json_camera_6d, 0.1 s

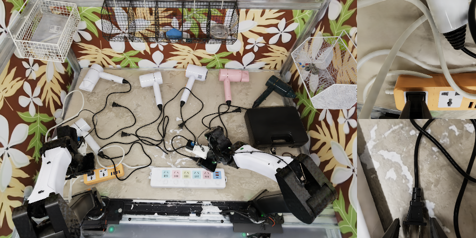R 93 176 915, -44 30 85, 39 -78 48, 37. L -360 206 855, 0 50 87, 97 -22 13, 15. Camera 898, -1 -52 -86
{"right": {"position": [0.093, 0.176, 0.915], "rotation": [-0.807, -0.544, -0.230, 0.392, -0.784, 0.481], "gripper": 0.037}, "left": {"position": [-0.360, 0.206, 0.855], "rotation": [-0.259, -0.836, 0.484, 0.966, -0.225, 0.130], "gripper": 0.015}}

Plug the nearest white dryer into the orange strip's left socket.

{"right": {"position": [0.093, 0.176, 0.915], "rotation": [-0.807, -0.544, -0.230, 0.392, -0.784, 0.481], "gripper": 0.035}, "left": {"position": [-0.360, 0.211, 0.867], "rotation": [-0.258, -0.836, 0.485, 0.966, -0.225, 0.127], "gripper": 0.000}}
